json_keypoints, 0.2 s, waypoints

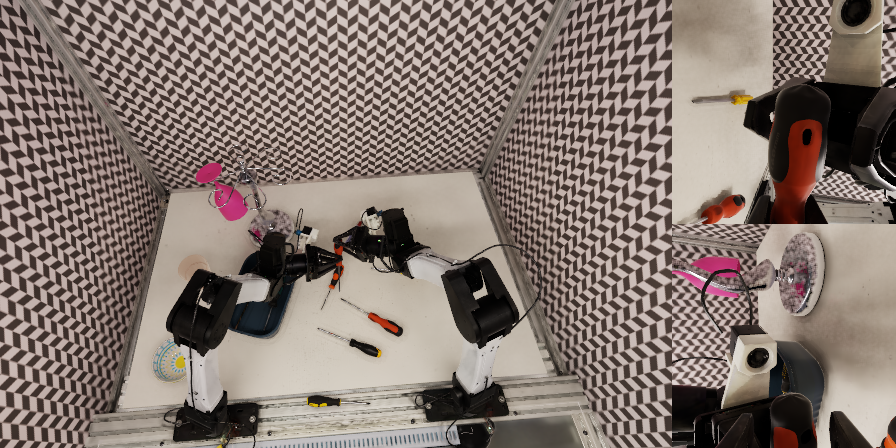R 409 -31 128, 34 87 -36, -1 -38 -93, 42. L 359 -18 121, 10 -98 -15, 3 -15 99, 17. Camera -93 -8 993, 55 -1 -84, -7 -100 -3
{"right": {"points": [368.1, -135.8, 171.0, 409.0, -19.8, 156.4, 408.4, -43.2, 99.1]}, "left": {"points": [347.3, 99.7, 138.9, 360.1, -21.1, 139.5, 358.9, -15.6, 102.4]}}

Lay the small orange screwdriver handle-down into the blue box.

{"right": {"points": [364.4, -144.5, 173.4, 405.3, -28.6, 158.4, 404.5, -51.9, 101.5]}, "left": {"points": [347.5, 99.7, 138.9, 359.7, -19.9, 130.9, 359.1, -16.9, 111.1]}}
